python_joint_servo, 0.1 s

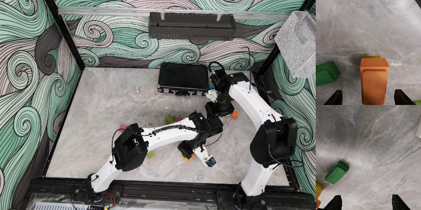R joints 17 109 96 -79 0 -2, 336 -204 136, -1 0 -100, 31 -95 0, 60. L joints -64 128 113 -75 1 71, 187 -87 77, -1 0 -100, -70 72 0, 60. Camera -101 34 873, 55 4 -83, 5 -100 -1
right.servo_j([0.288, 1.901, 1.680, -1.379, -0.005, -0.029])
right.gripper.move(0.060)
left.servo_j([-1.114, 2.242, 1.971, -1.310, 0.010, 1.244])
left.gripper.move(0.060)

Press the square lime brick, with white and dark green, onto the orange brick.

right.servo_j([0.296, 1.901, 1.682, -1.380, -0.002, -0.021])
left.servo_j([-1.067, 2.168, 1.960, -1.390, 0.003, 1.256])
left.gripper.move(0.061)
